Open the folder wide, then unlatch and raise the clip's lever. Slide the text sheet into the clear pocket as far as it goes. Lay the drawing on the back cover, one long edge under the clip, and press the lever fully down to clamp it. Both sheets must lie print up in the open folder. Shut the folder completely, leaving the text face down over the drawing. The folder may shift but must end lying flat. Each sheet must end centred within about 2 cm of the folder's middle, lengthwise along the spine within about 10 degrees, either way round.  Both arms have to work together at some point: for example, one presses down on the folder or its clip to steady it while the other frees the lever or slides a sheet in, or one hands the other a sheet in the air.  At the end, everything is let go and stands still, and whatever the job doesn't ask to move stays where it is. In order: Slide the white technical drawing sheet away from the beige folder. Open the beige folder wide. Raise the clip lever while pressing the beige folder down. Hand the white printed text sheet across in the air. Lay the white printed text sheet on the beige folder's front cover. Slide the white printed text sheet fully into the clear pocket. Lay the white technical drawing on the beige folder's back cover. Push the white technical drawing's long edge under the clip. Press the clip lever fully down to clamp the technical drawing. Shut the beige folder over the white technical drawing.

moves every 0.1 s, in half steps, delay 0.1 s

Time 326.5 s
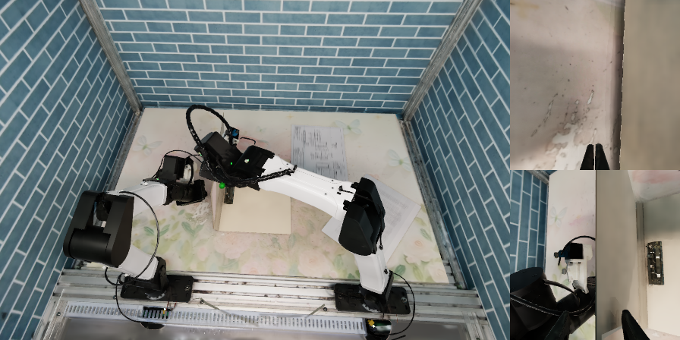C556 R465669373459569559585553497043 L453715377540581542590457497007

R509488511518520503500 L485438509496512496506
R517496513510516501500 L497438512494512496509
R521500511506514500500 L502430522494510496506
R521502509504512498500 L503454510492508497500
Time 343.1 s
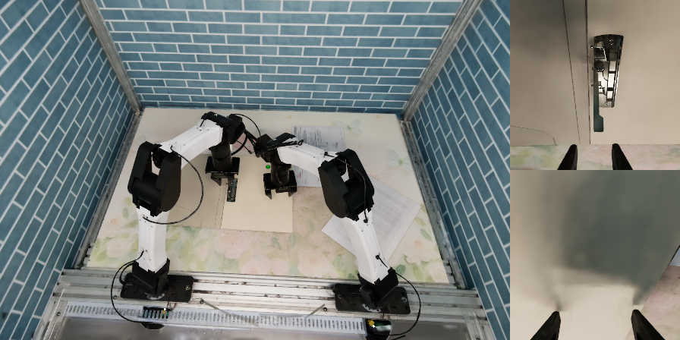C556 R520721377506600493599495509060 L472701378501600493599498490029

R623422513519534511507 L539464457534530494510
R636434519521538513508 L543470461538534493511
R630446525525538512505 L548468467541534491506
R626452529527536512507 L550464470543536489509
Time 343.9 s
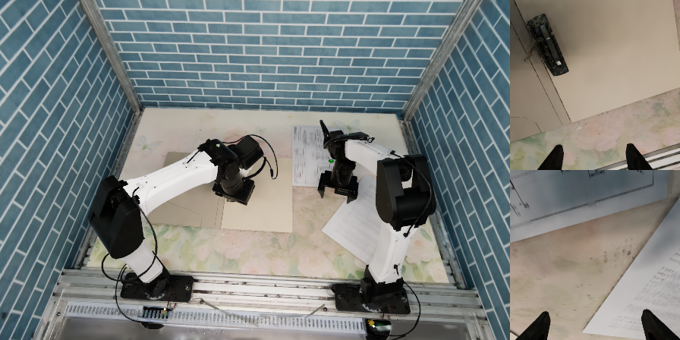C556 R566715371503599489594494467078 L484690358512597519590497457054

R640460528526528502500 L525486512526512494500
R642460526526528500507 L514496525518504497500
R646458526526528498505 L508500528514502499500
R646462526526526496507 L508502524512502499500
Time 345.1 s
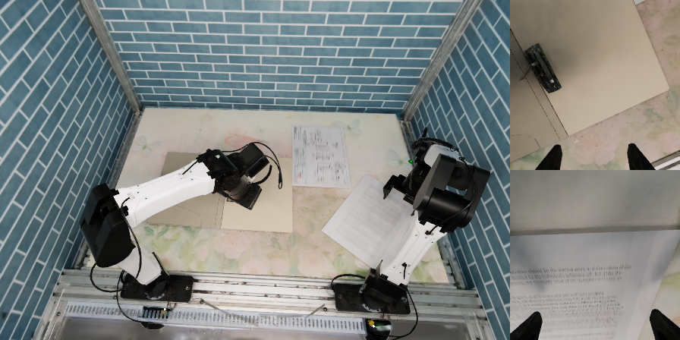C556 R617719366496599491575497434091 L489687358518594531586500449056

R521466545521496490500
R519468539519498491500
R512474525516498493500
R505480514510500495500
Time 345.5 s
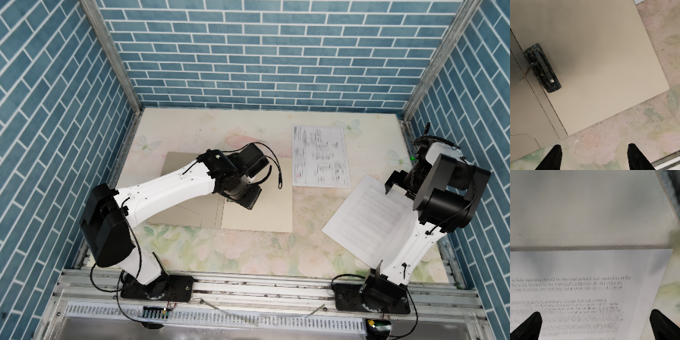C556 R619717371499600497576498435091 L489687358517594531586500449056

R503486508506500498500
R500496502
hold
hold
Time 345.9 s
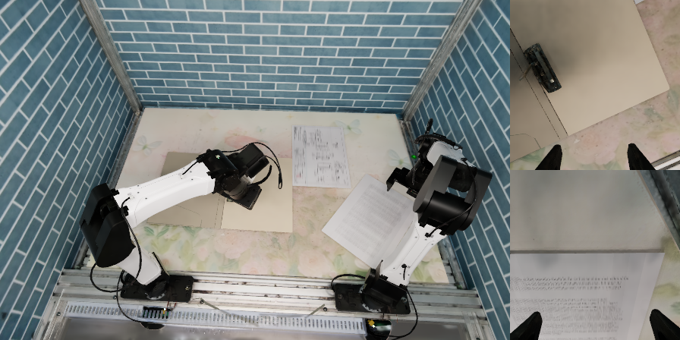C556 R620715372501600500576499435091 L489687358517594531586501449056

R502514494496502504500
R503526490494504504500
R505536488494504506500
R503546488492502507500
R501554484490504507500
R499558480488504507500
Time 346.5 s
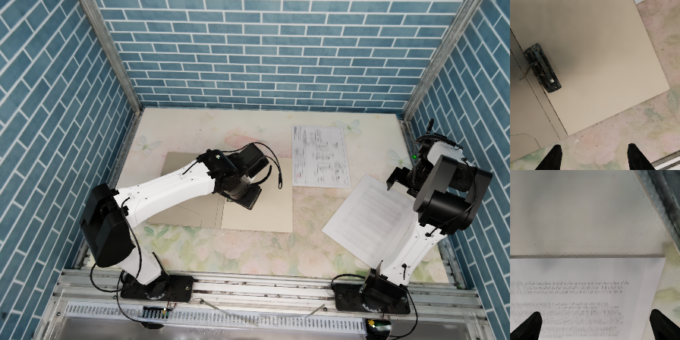C556 R620716373501600501576500435091 L489687358517594531586501449056

R496556478488502507500
R497558480490502507500
R497560480490502507500
R495558480492502507500
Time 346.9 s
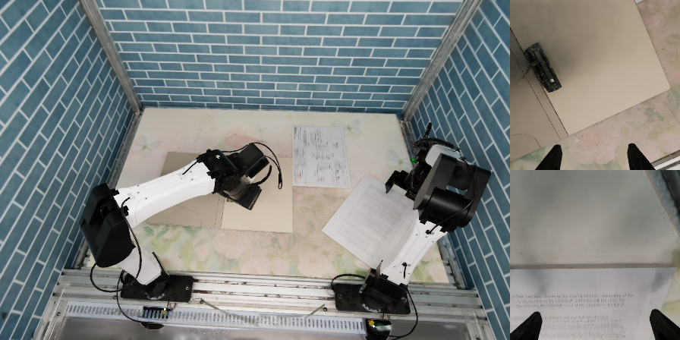C556 R620720372500600500576500434091 L489687358517594530586501449056

R495552482492502507500
R495544482492502505500
R497540482492502505500
R495540480490502505500
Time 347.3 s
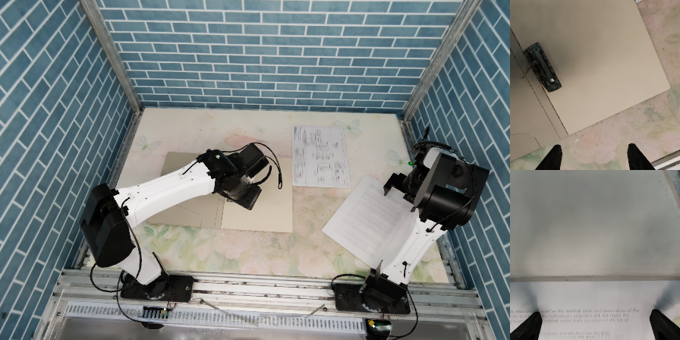C556 R620724373500600501575501434091 L488687358517594530586501449056

R494544478490502505500
R492550476490502507500
R492556474488502507500
R492562474488502507500
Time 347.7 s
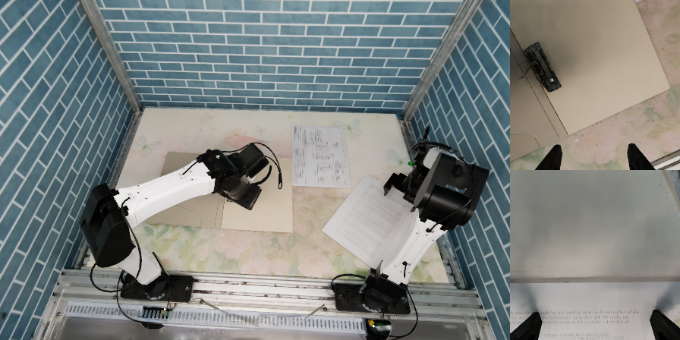C556 R621724373500600501575501434091 L489687358517594530586500449056

R490566475488502507500
R490572473488502507500
R490578471488502507500
R488582471486502507500
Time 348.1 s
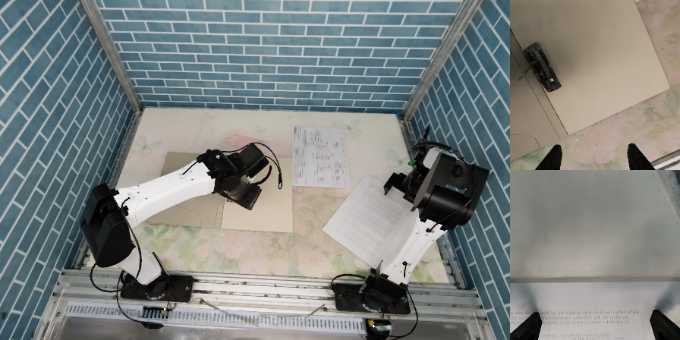C556 R621724373501600502575501434091 L489687358517594530586500449056

R488588469487502509460
R488590469487502509460
R484590467485502509460
R481590457481502511460
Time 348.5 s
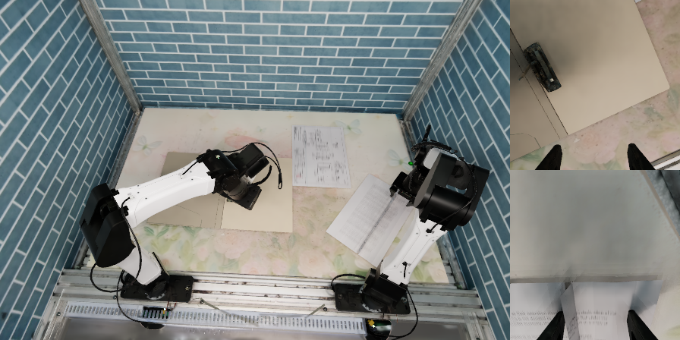C556 R622724375503600505575501434044 L489687358517594530586500449056

R481586455481502511460
R476586448477502514474
R480584445475504514494
R478582443475502512500
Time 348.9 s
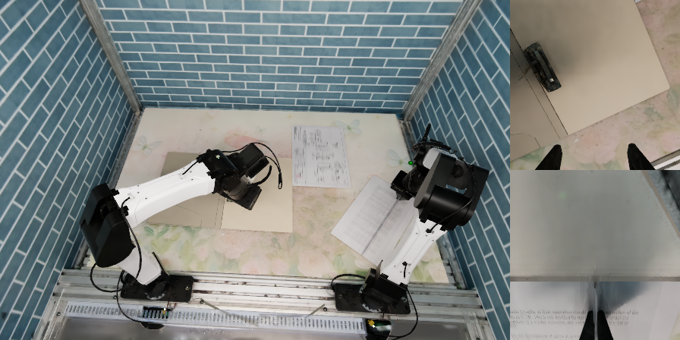C556 R622724376502600508576503435003 L489687358517594530586500449056

R480582443475502512500
R480582443475502512500
R480582443475502512498
R480588443475502512498
R480592443475502512498
R478596443475502512498
R500500500500500500498
hold
R500502498
R500504496
R500504496
R500504496
R500504496
R500504496
R500504496
R500504496
R498504496
R500504498
R498504496
R498504496
R498504496
R498504496
R498502498
R500504498
R500502496
R500502498
R498504498
R498502498
R500502498
R500502498
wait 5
R500472498502500498498
R500442498504500496498
R500430500506500496498
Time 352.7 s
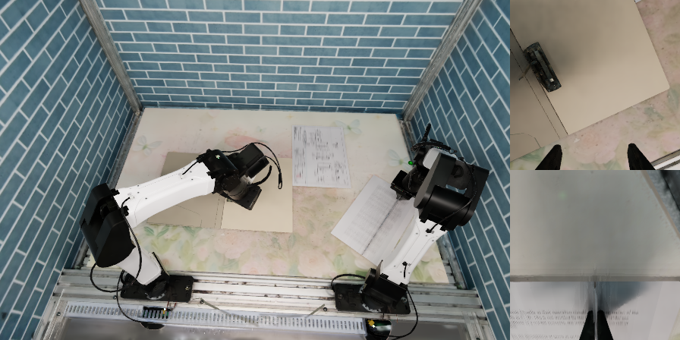C556 R621723376502600507576503435002 L489687358517594530586500449056

R504404506509500491498
R507390512511500489498
R509396515511500489498
R507394514513500489498
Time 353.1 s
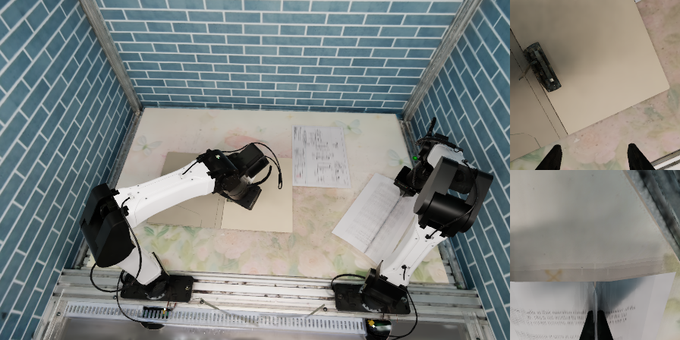C556 R621711376504599510576504435002 L489687358517594530586500449056

R505394508511500489498
R504406506509502489498
R481412511509500489498
R455420515509498489498
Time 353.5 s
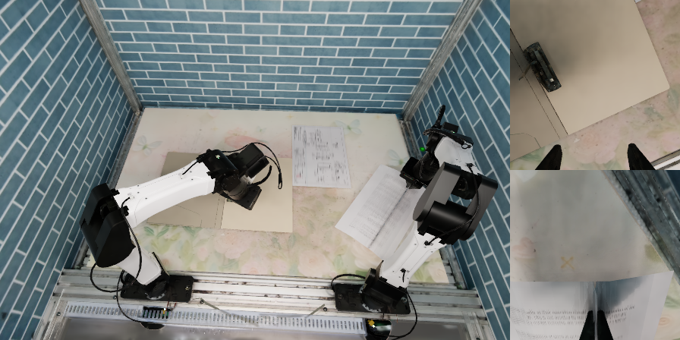C556 R621702376506599513576504435002 L489687358517594530586500449056

R457438515507498491498
R451448517508498493498
R445462518508500493498
R433466521508500493498
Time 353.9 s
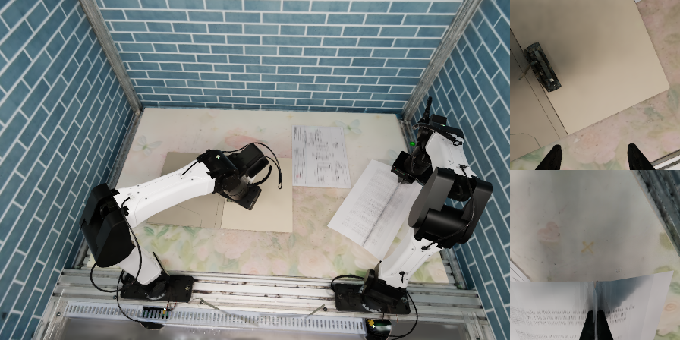C556 R612697377506599514579504438002 L489687358517594530586500449056

R419468524508500493498
R419474520506502494498
R423478515506504494498
R423478515506504494498
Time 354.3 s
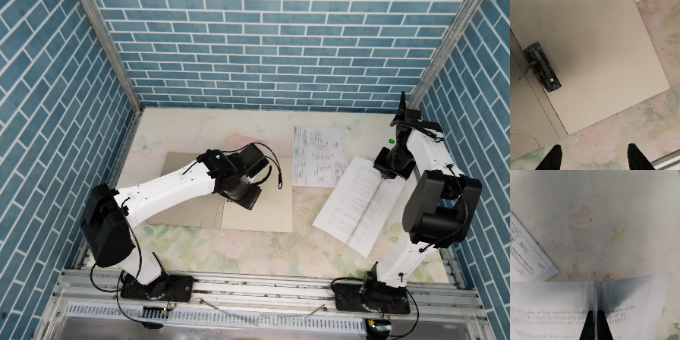C556 R598695380506599514582503442002 L489687358517594530586500449056

R423476515506504496498
R425474517508504495498
R425474519508504495498
R423472523510504495498
